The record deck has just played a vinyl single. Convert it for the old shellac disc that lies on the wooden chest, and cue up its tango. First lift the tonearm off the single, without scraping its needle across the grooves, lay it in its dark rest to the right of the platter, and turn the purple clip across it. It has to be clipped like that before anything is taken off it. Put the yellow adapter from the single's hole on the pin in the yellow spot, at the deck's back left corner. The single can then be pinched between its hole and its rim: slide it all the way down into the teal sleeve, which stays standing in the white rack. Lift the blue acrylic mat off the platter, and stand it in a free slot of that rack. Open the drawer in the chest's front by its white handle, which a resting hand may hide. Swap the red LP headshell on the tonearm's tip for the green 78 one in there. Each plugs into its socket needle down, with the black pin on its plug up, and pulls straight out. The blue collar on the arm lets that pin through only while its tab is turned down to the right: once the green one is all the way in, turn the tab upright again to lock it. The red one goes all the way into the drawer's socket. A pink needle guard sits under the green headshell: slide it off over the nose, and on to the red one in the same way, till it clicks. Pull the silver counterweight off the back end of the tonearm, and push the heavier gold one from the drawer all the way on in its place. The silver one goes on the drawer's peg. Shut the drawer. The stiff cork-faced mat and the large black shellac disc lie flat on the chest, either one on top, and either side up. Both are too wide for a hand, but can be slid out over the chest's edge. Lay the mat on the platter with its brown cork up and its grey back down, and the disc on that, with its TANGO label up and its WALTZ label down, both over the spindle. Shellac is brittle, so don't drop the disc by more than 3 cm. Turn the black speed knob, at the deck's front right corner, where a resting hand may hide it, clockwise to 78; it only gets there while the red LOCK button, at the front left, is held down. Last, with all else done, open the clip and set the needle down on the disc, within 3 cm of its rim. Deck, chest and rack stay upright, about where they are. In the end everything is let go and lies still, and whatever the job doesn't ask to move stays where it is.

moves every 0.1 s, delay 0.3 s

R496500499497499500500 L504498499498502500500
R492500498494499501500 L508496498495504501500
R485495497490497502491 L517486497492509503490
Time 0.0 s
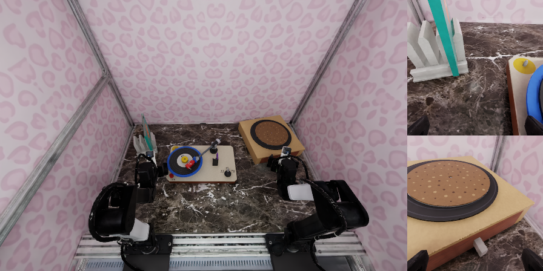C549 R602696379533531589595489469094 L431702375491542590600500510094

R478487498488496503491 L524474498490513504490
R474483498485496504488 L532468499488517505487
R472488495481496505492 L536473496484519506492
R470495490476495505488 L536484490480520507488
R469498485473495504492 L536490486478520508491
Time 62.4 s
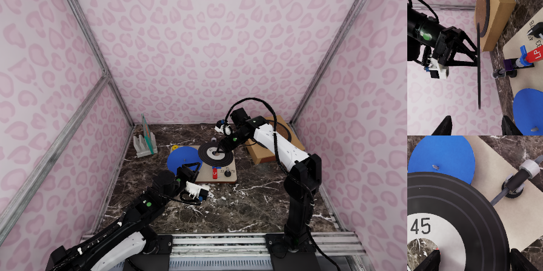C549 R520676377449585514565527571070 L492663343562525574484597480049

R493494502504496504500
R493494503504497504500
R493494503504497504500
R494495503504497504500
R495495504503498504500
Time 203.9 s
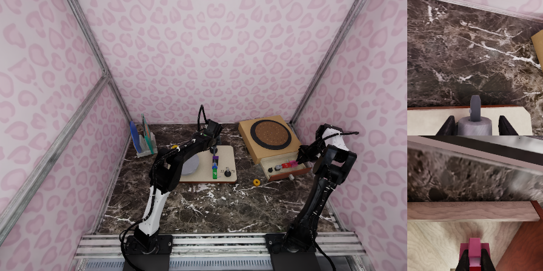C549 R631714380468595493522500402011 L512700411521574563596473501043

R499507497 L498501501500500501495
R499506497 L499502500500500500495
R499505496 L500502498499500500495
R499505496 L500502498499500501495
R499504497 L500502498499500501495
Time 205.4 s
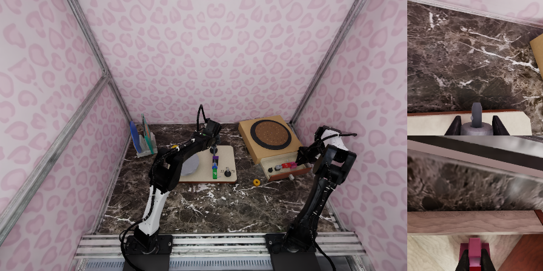C549 R631717379469595492522499402011 L512699413521573565596472500031

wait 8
R499500499 L498499502501499500500
R498501499 L496497505502499500500
R498501499 L495495508503498500500
R498501499 L495493511504498500500
R495501499 L498495515503499500500
R492501498 L500498518501500500500
R489501498 L500498519
R486501497 L501499517
R482501498 L501500515500502501500
R479501498 L501500514
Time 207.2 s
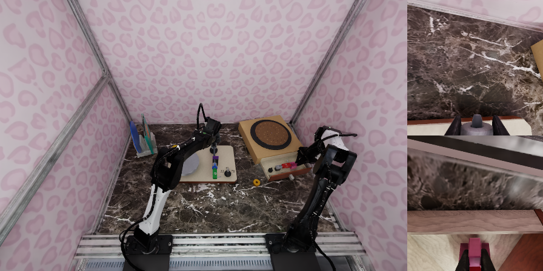C549 R631717379469595493521500402011 L512699417520573565596472501031

R474500497498500503500 L501500513
R468500496497499505500 L501500511
R462500495496498509500 L500496508
R455499494495497512500 L499487508503501500500
R451498493494497515500 L499479508505501499500
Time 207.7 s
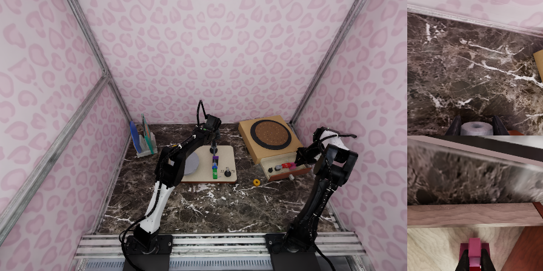C549 R630717378473596495519500402011 L512701422521574564596472501031

R447498491494496517500 L500476510506500498500
R447498490494496517500 L500477510507500498500
R448498490493496517500 L499479509506500499500
R448498490493496518500 L499481509506500499500
R448497489493496518500 L500482508506500499500
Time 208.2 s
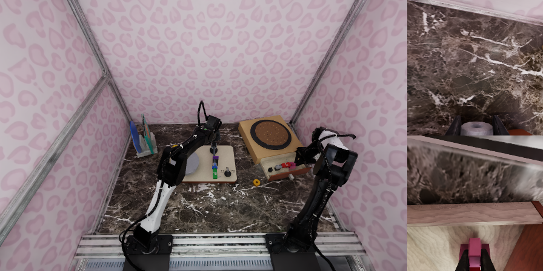C549 R629717379476597496518500402011 L512704422520577560596474501031

R453498490493496516500 L501485506505500499500
R457499491493496515500 L501487504504500499500
R460499491494496513500 L501489503503500499500
R461499491494496513500 L500489502
R464500492494496512500 L500490501
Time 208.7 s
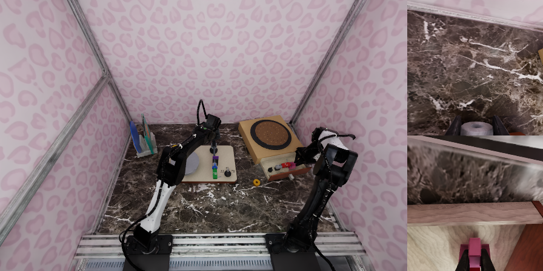C549 R629717379476597496518501402011 L512702423521575562596473500031

R466500493495497511500 L500491501
R469500493495497510500 L499491501
R471500493495497510500 L499492501
R471500494495497510500 L500493500
R471500494495497510500 L500494500
R471500494495497510500 L500498500
